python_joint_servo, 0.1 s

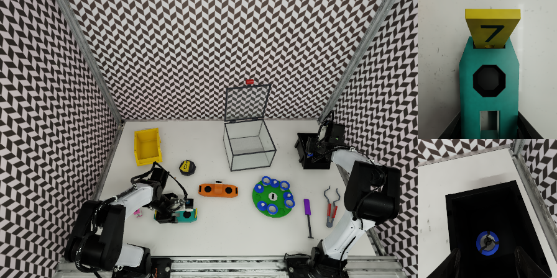R joints -14 105 68 -8 -2 0, 476 -419 109, 68 -16 -72, -23 -97 0, 59. L joints -11 81 35 -40 21 78, 192 205 24, -3 -36 -93, -100 0 3, 56. Camera -117 62 886, 63 1 -77, 0 -100 -1
right.servo_j([-0.251, 1.840, 1.192, -0.135, -0.031, 0.000])
right.gripper.move(0.059)
left.servo_j([-0.200, 1.420, 0.612, -0.696, 0.367, 1.368])
left.gripper.move(0.056)

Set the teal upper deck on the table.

right.gripper.move(0.060)
left.servo_j([-0.199, 1.440, 0.597, -0.662, 0.367, 1.370])
left.gripper.move(0.045)
